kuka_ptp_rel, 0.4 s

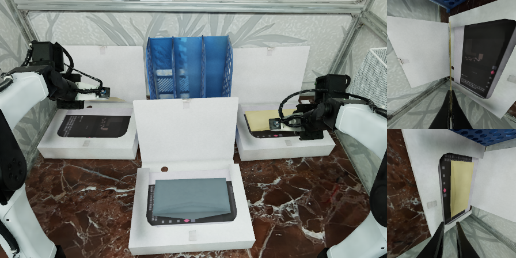R joints -6 93 68 -28 -6 -98, 425 -330 146, 60 4 -80, 80 6 60, 22. L joints 8 107 92 -33 4 96, 504 351 197, 66 0 -75, -75 1 -66, 1. Camera -117 -1 707, 68 -1 -73, 0 -100 1

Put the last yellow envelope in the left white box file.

R: GRIP(22.0)
L: PTP_REL {A1 0.23, A2 0.15, A3 -12.30, A4 12.46, A5 0.39, A6 0.54}
L: GRIP(0.0)
